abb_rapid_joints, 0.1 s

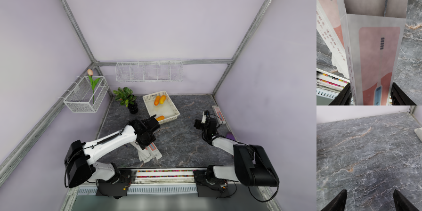R joints 0 82 26 23 3 7, 374 -318 82, 84 -6 -54, -12 -99 -8, 73. L joints -50 85 67 -65 -1 -87, 177 93 124, 5 -9 -99, 60 -80 10, 54. Camera -47 22 791, 64 1 -77, 1 -100 0
T_ROB_R: MoveAbsJ [0.0,82.4,26.3,23.1,3.1,7.2], vmax, fine, tool0;
T_ROB_R: g_MoveTo 72.8;
T_ROB_L: MoveAbsJ [-49.9,85.0,66.7,-65.2,-0.5,-86.9], vmax, fine, tool0;
T_ROB_L: g_MoveTo 53.9;

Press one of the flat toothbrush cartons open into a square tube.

T_ROB_R: MoveAbsJ [1.5,80.2,30.0,13.0,7.0,13.8], vmax, fine, tool0;
T_ROB_R: g_MoveTo 71.8;
T_ROB_L: MoveAbsJ [-53.1,90.7,70.9,-64.1,1.3,-75.1], vmax, fine, tool0;
T_ROB_L: g_MoveTo 52.4;
